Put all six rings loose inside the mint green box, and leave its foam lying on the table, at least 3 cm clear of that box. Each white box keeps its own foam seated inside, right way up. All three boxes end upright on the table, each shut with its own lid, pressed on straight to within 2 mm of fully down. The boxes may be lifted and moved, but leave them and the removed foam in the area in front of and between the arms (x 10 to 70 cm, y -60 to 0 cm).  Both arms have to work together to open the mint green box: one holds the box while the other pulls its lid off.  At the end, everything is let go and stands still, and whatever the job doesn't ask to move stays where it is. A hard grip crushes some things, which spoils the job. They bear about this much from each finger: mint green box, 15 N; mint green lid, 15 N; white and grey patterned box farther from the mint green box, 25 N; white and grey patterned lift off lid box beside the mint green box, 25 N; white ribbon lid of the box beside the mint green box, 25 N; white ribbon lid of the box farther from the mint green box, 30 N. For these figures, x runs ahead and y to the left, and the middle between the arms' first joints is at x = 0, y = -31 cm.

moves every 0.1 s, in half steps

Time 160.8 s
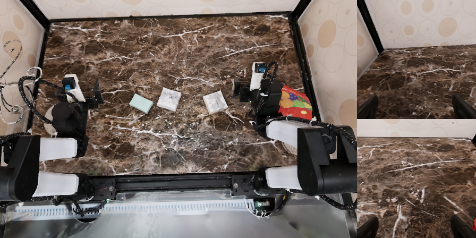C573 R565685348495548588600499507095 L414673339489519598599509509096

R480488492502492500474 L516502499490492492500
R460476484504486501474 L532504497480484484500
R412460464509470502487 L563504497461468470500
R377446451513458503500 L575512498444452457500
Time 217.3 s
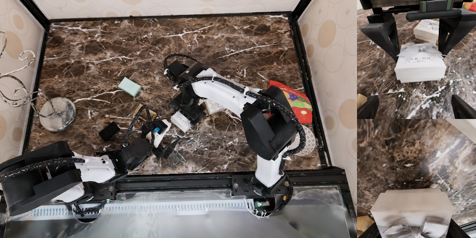C573 R505694310487597481573496432076 L492692298563545564571501429094

R500482498501506506500 L505492503
R502482498503506505500 L505490503
R502484498503504505500 L504494501
R502490498 L502494502
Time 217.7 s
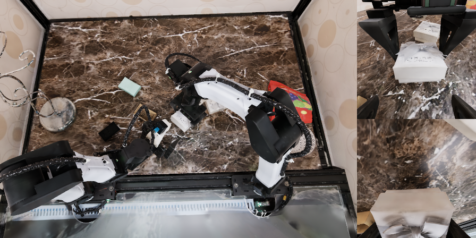C573 R505691310484597482572499430076 L492691299564543564571500429094

hold
R500504500
R502504498
R502504498 L500504498
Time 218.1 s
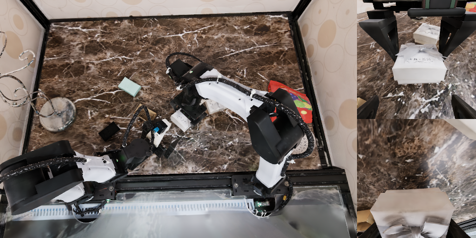C573 R505691310484597483571500430076 L493690299564542564571500429094

L498504498
hold
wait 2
L509514504
L522526507501500496500
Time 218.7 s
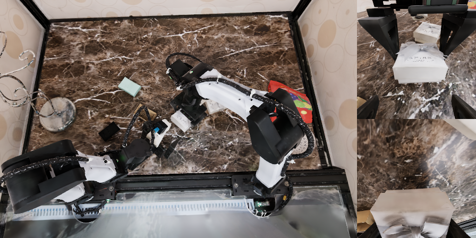C573 R505691310484597483571499430076 L492692299564543564571501429094

L532530516501500494500
L544516523503502487500
L549490528506502482500
L545482529507502484500
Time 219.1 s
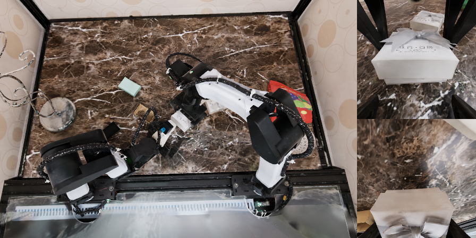C573 R505691310484597483571499430076 L497699301564544563570500429094

L529482522506500489500
L517484515504500491500
L508490509501500496495
L506494507502500498495
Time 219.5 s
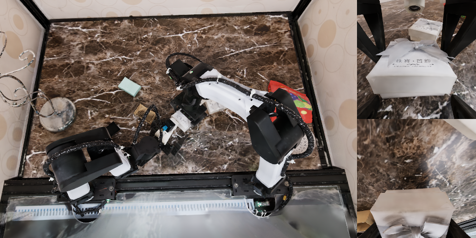C573 R505691309484597483571499430076 L499698302566541564570499429091

L506494507502498498494
L506494507502498498494
L506494507502498498494
L503496505500500498494
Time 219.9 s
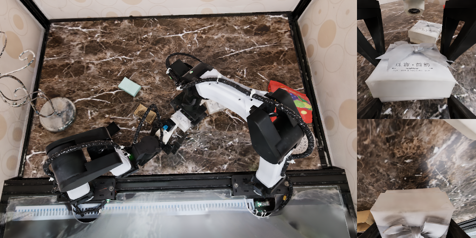C573 R505691310484597483571499430076 L500697303566540564570499429082

L501498504500500500494
L500500502500500500494
L502502498500500500494
L502502498500500500494
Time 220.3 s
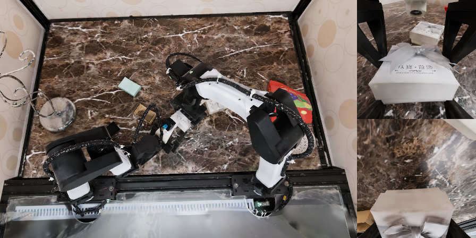C573 R505691309484597483571499430076 L500697303566539564570498429075

L500502498500500500494
L502500498500500500494
L502500498500500500495
L500500500500500500495
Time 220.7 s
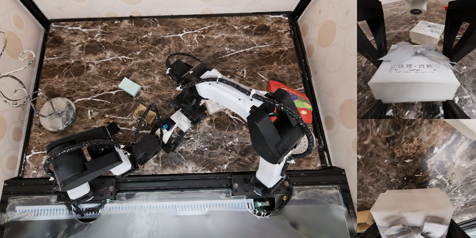C573 R505691309484597483571499430076 L500697303566540564570498429070

hold
L500500500500500500507
hold
hold
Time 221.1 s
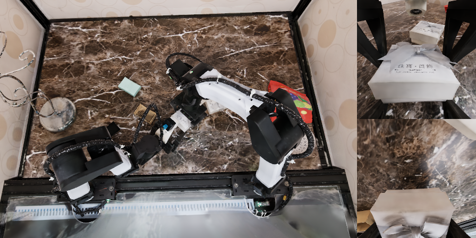C573 R505691309484597483571499430076 L500697303566540564570498429070

hold
R500490502
R503478505
R506468507
R506456509
R508446510
R509438512
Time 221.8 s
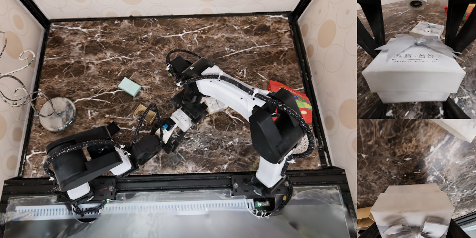C573 R506687310485597481571498430076 L500697303566539564570498429070

R517436513502496502500
R525434511504492501500
R551450507508478500500
R574470500512462497500
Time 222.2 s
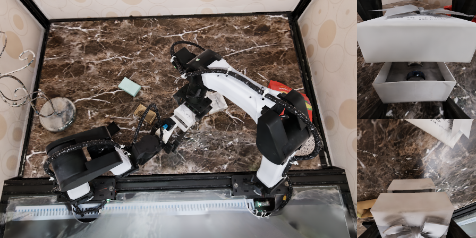C573 R510681312484597482574500432076 L500697303566539564570498429070

R616490497519440494500
R650508494524420489500
R659512498528412488500
R649510509530408489500
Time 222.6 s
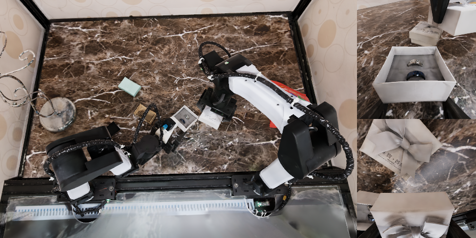C573 R533682309493599486590500457076 L500697303566539564570498429070

R622506515529414492500
R602506517527420492500
R573504517521436493500
R555502517520448496500
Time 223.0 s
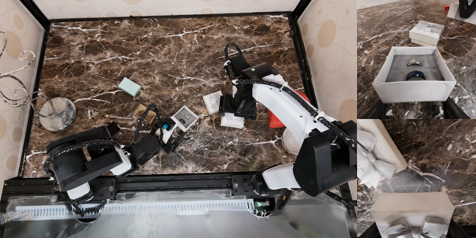C573 R549684309499600494599501488076 L500697303566540564570498429070

R528500516514464497500
R514498515510478498500
R505496513508486498500
R504496511506492499500
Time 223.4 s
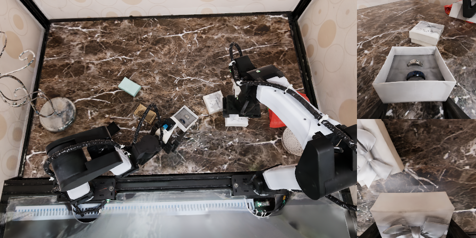C573 R551684310499600496600500499076 L500697303566540564570498429070

R504496509506494499500
R504496509506496499500
R502496508
R501496506
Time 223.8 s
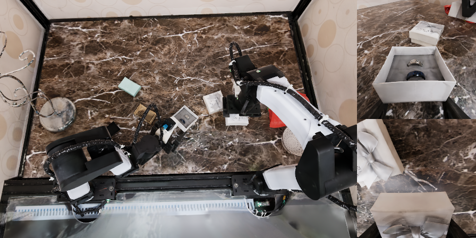C573 R551684311500600498600500501076 L500697303566540564570498429070

R501496504
hold
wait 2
L500510500
L500520500
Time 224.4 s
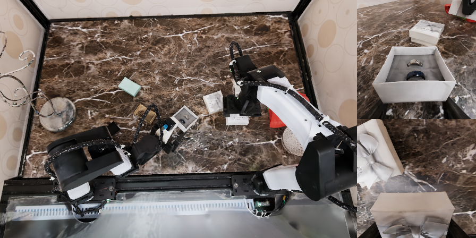C573 R551684311500600499600500501076 L499699303565541564570499429070

L500516500500500500524
L504500501501500496524
L507482505504500491515
L507486503503500493500
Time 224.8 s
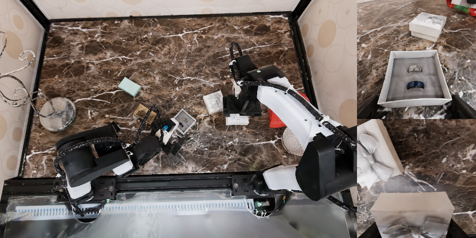C573 R551684311500600499600500501076 L499701303565542564570499429094

L505488503
L504492501
L504492501
L504494501
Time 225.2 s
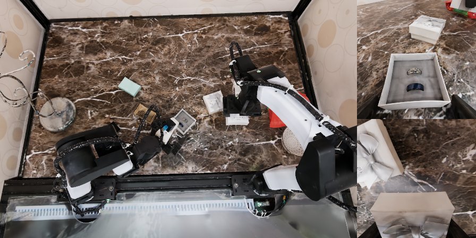C573 R551684311500600499600500501076 L499700303565540564570499429094

L500474498
L497454495
L492432491496496499500
L485430487489490504500
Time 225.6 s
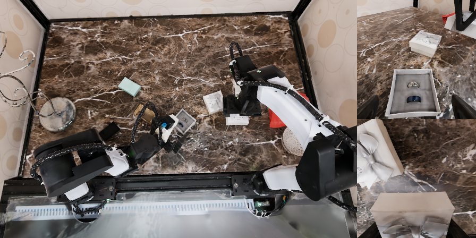C573 R551684311500600499600500501076 L501689303567535565571496429094

L479470486464468514500
L477508491443448521500
L476538501426432526495
L462558504419422532495
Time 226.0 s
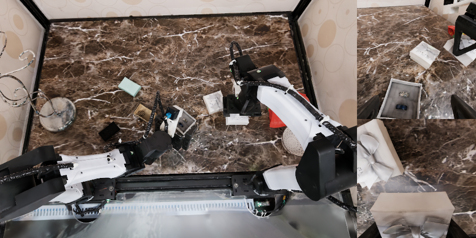C573 R551683311500600499600500501076 L505679304555548568583480448091

L447568503413416535494
L440572499413414535494
L434576490412414538494
L431570484410412536494
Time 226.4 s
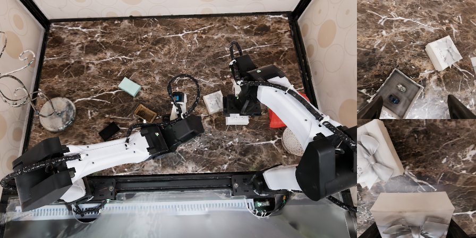C573 R551683311500600499600500501076 L508682308530573562595472485083

L430560480409412534494
L433552474409414532494
L432548461412420527494
L435542453417424522494
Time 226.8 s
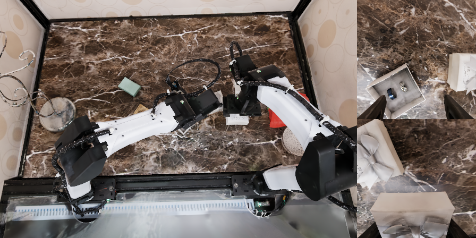C573 R551683311500600499600500501076 L508687313504594533590482539074

L437534446427434512494
L445524446437442503494
L454518451449456501494
L466512458459466501494
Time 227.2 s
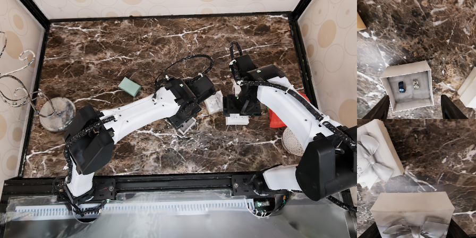C573 R551683311500600499600500501076 L504690310503599510575491565065

L476510464470478504494
L476508466477488509494
L475508471482494510494
L474508473484496512494
